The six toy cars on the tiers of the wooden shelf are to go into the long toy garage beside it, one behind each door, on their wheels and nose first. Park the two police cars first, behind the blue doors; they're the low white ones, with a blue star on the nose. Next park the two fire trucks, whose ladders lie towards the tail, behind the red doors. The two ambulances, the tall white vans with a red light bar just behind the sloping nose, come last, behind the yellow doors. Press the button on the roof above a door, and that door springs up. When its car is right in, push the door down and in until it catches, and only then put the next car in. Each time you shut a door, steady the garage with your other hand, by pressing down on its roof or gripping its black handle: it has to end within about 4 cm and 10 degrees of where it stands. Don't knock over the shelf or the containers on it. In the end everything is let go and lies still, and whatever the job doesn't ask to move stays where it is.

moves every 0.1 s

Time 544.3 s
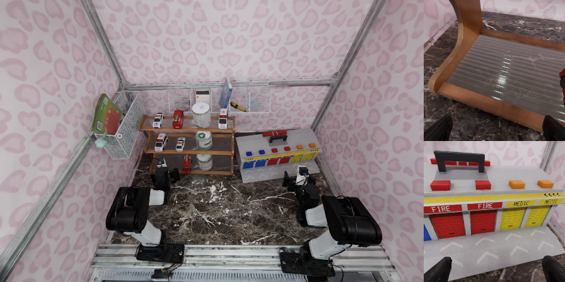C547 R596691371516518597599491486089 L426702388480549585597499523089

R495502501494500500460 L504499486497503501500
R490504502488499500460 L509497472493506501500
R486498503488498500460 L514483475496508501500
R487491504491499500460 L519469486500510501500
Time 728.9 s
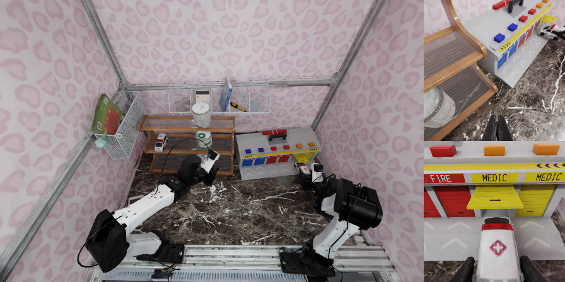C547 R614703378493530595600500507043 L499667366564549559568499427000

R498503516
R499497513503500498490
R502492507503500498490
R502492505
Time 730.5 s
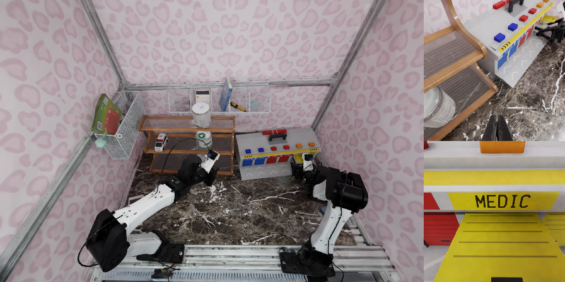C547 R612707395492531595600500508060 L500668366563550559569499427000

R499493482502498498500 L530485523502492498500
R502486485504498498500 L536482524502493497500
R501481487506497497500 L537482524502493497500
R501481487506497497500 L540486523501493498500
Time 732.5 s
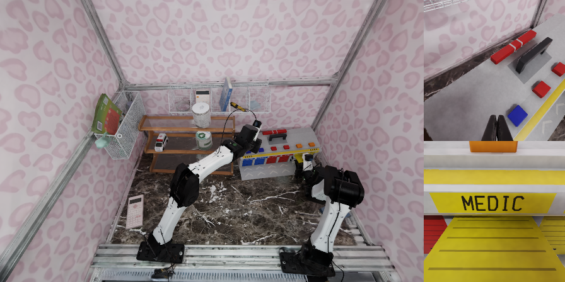C547 R613707400493524597600498508012 L551666407551552568580500440000

R496510524496500502500 L510518528497495503500
R495512516495499502500 L503519514496497504500
R494513509494499502500 L500515504497499504500
R496513487493498501500 L496510499497500504500
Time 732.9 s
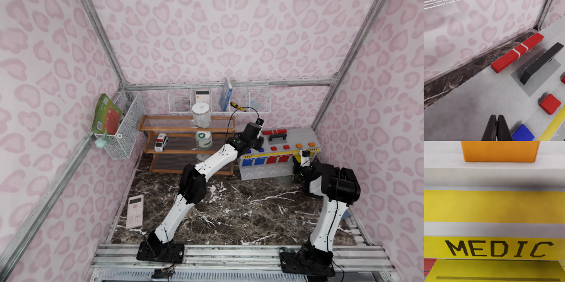C547 R612708405492524597600498509012 L554669412550554568581500441000

R497511470492498501500 L497505500
R497509469493498500500 L497504500
R499497465495497500500 L497503501
R499493463495497500500 L498502501
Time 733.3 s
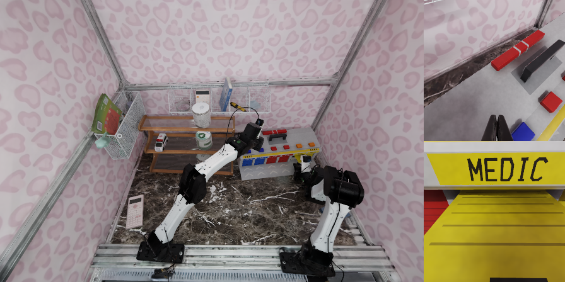C547 R611712395492531595600500509012 L554669411549555568581500441000

R497493468496497500500 L498502501
R498490467497497499500 L498502501
R498491468497497499500 L498504502
R498493465496497500500 L499505502
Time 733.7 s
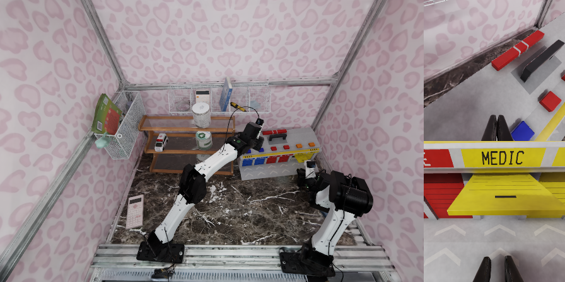C547 R612709385492534594600500508012 L553669411549555567581500441000

R498493476497497500500 L499504502
R497493481498497500500 L499504501
R497495482498497500500 L499503501
R497495480 L500502500
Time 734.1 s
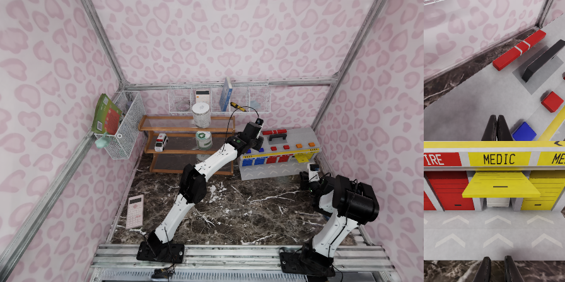C547 R613707379493535593600499508012 L553669412548556567581500441000

R498494483 L500503500
R497495486 L500502500
R497496493500498501500 L500502500
R497496498500499501500 L500502500
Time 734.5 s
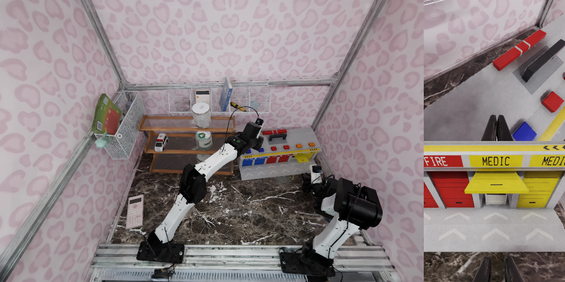C547 R614706376493535593600499508012 L553669412548556567581500441000

R498495502501499500500 L500502500
R499493504 L500502500
R501493504 L500502500
R501493504 L500502500
R500494503 L500502500
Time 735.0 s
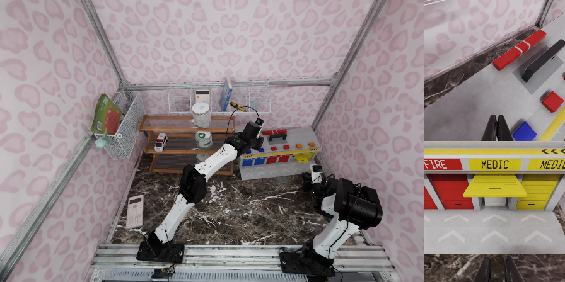C547 R614705377493534594600499508012 L553669412548556567581501441000

R500496502 L500502500
R500496502 L500502500
R499496502
R499497501
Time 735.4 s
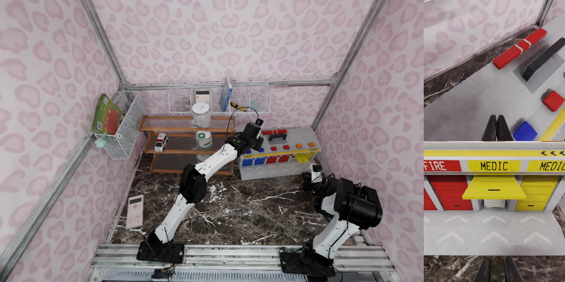C547 R615705377493534594600498508012 L553670412548556567581501441000

R499497500
R499497500
R499497500
R499498501
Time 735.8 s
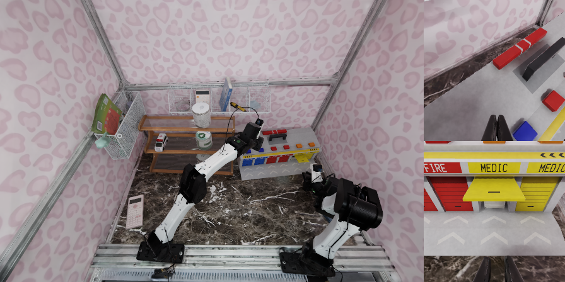C547 R615704377493534594600499508012 L553670412548556567581501441000

hold
hold
R504489500497499501540 L501507503501500499500
R508479500493498503540 L501514507502500498500
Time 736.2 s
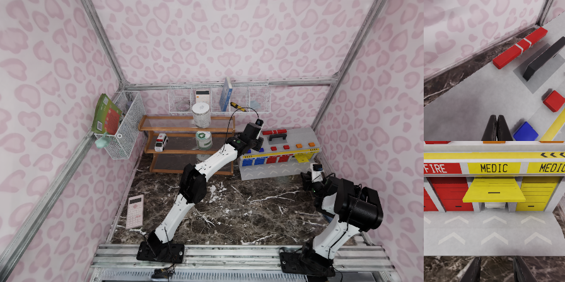C547 R615702378492535593600500508040 L553672412548556567581501441000

R513466501495499502540 L500521507501501499500
R516465500495500501521 L500517506501501499500
R514475497494501502512 L501512505501501498500
R508493496492500503500 L503506503
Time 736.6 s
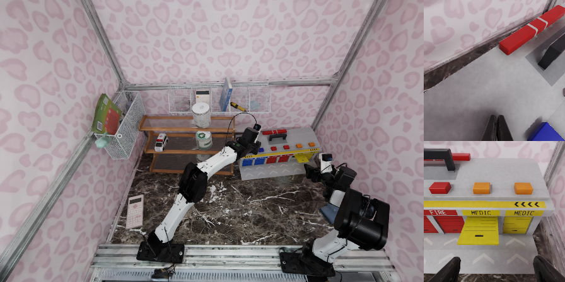C547 R620686380493534594600498508071 L551681414546558567581502442000

R506494506494500503500 L502513500499501500500
R506491517496499502500 L499521498497501503500
R507483527499499502500 L496532496494501506500
R504496534502498502500 L495536494493501507500
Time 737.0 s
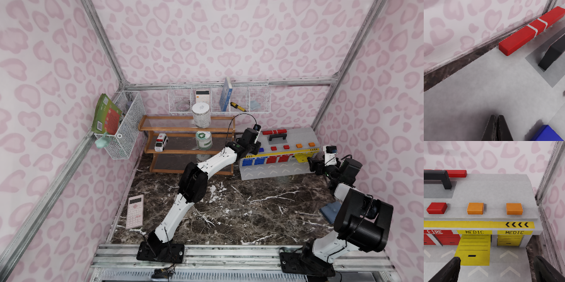C547 R623678386493532594600498508071 L552681414547557568581502442000

R498519537503496503500 L493540493491501508500
R497530526501496503500 L493541493491501508500
R499536513500498503500 L492541492491501508500
R503532504502499502500 L492541492491501509500
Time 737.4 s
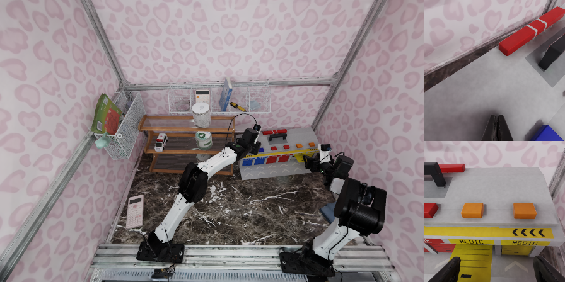C547 R622686393488533594599502512072 L552681414548556568581502442000

R504537500503499502500 L492542492490500509500
R502539497 L492542491490500509500
R500543503500498503500 L491543491490500509500
R501540512 L491544491490500510500
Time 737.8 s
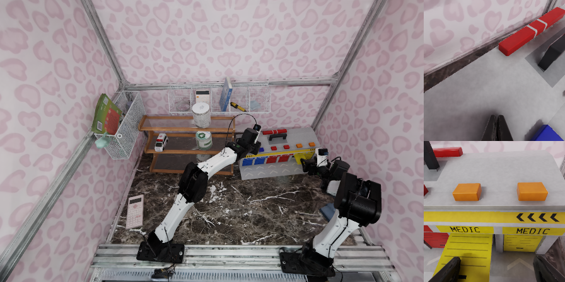C547 R622696394486532594599504514072 L552681415548556568581502442000

R501534513501498501500 L491544491490500510500
R505535516499502502500 L491545491489500510500
R507533519499505501500 L491546490489500510500
R507528518499506501500 L490546490489500510500
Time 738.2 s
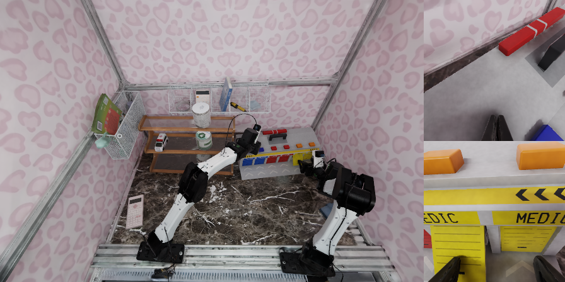C547 R622705399485532594599506513072 L552681415548556568581502442000

R503537504494509502500 L490547490489500510500
R499542492490512504500 L490547490489500510500
R497543487489513504500 L490548490489500510500
R497544485488514504500 L490549490488500511500
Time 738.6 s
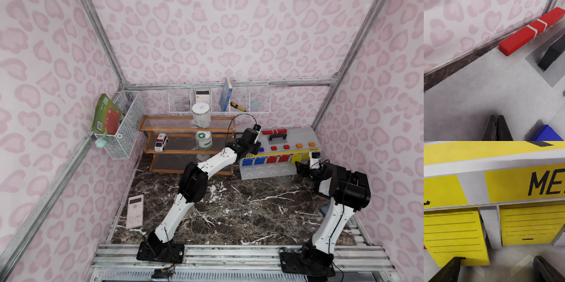C547 R621711399490536593599509507072 L552681415548556568581502442000

R500541486488515503500 L489550490488500511500
R504543484487518504500 L489550489488500511500
R507547482485521505500 L489551489488500511500
R503548482485523505500 L488552489488500512500
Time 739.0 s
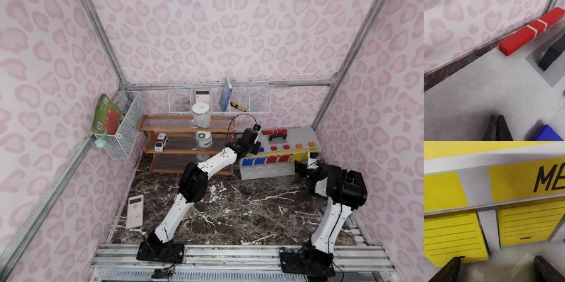C547 R621711400502536593600507496072 L552681415548556568581502442000

R500549482484525505500 L488553489487500512500
R495542487487521504500 L489552490488500511500
R492535491490516503500 L490551491489500510500
R492515497497506501500 L495528494493500506500
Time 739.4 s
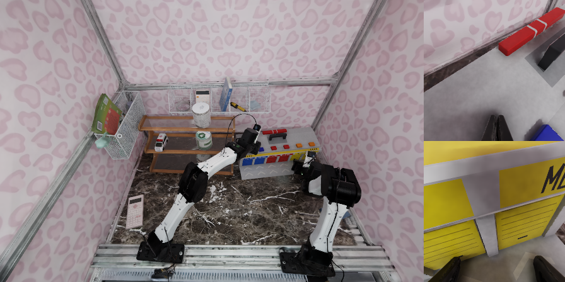C547 R621712402520536591597505476072 L552681415548555568581502442000

R493494504504497498500 L501504496497501502500
R494494495501491498500 L501490491497501501500
R493494488499486499500 L502477488498500501500
R493494482497485499500 L502466486
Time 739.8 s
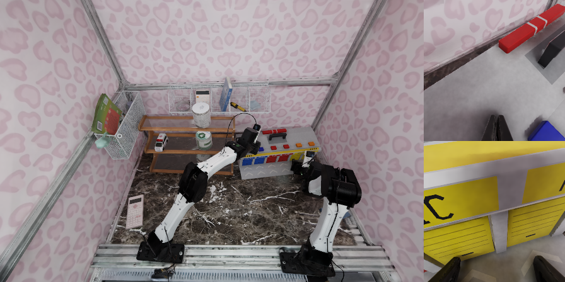C547 R619711402515536592598506482072 L551681415547557567581502442000

R499490477497485499500 L503458488
R501489476496484498500 L505457489501499498500
R499486475495485498500 L505472490
R497483474493486498500 L503491491498500500500
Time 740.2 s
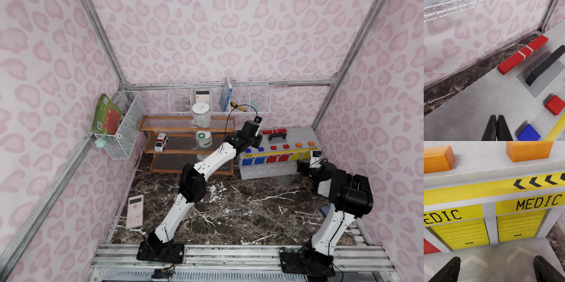C547 R622703396503537593600505495072 L552667414548554569582501442000

R493491480494489499500 L502503492497500501500
R494493485495492498500 L502504493
R498498489496494498500 L503502493
R501497491497496498500 L503501494
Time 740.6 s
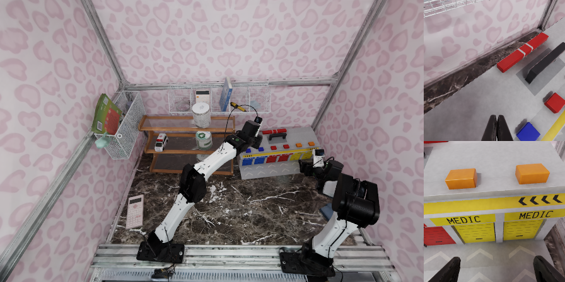C547 R620697393496538592600504503072 L552668414548555569582502442000

R505490494500497498500 L503501494
R505488497501498497500 L503500494
R505488498501498497500 L503499495
R505489499501499497500 L503498496
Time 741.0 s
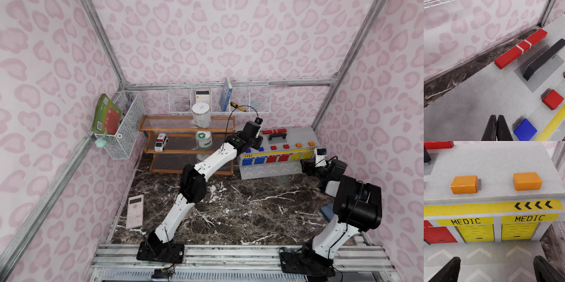C547 R621695391495538592600503505072 L552669413548556568582501442000

R505490499501499497500 L501497499
R504496499500500498500 L499497501
R502502498 L499497501
R502505498499500500500 L499496502
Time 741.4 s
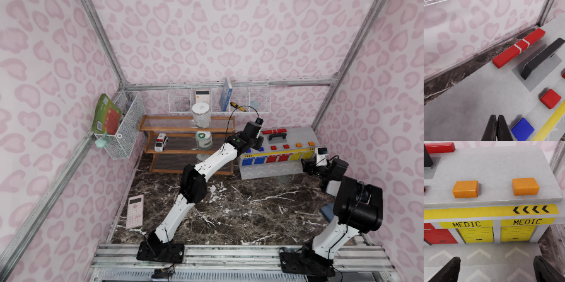C547 R621693391494538592600502505072 L553669412548556567581501442000

R502504498 L499497501
R502504498 L499497501
R502504498 L499497501
R502504498 L499497501
R502504498 L499497501
R502504498 L499497501
R502504498 L500497501
R502504498 L500497501
R501504499 L500497501
R500504499 L500497501
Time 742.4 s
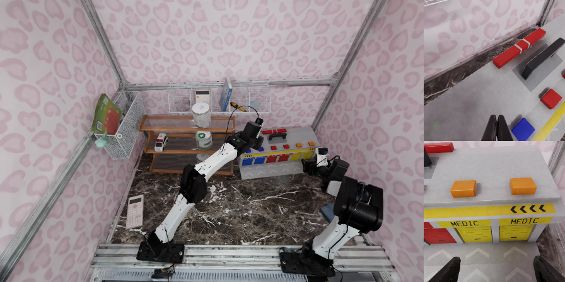C547 R622693391495538592600502505072 L553669412547556568582501442000

R499504499 L500497501
R499504499 L500497501
R499504499 L500498500
R499504499
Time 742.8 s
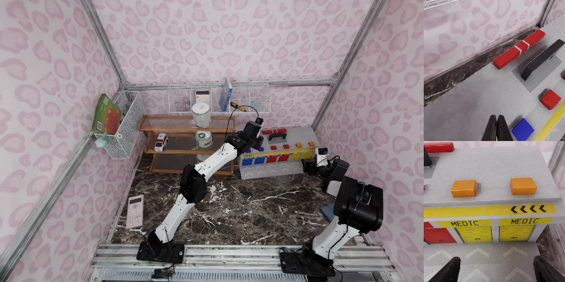C547 R622693391495538592600502505072 L553668412548556568582501442000

R499504499
R500503499
R500502500
hold
hold
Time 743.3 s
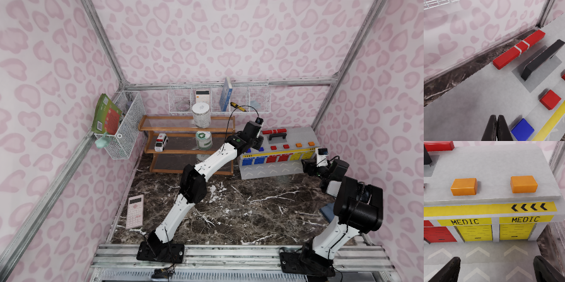C547 R622693391495539592600502505072 L553668412548556568582501442000

R502496499493502500460 L497500493501498499540
R504490497487504500460 L494501486503496498540
R506475497484506500460 L488497472503495497540
R509456498486507498467 L489478463506494494540
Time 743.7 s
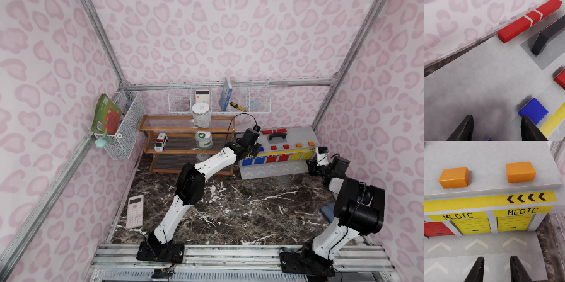C547 R623693390496549587600504502013 L548679407542561567583504445055

R506461498490505498476 L496462473508496491540
R504468495489505498500 L496458474509496490525
R503477493487505500500 L491468473508495492508
R503475493487505500500 L484483467505494496500
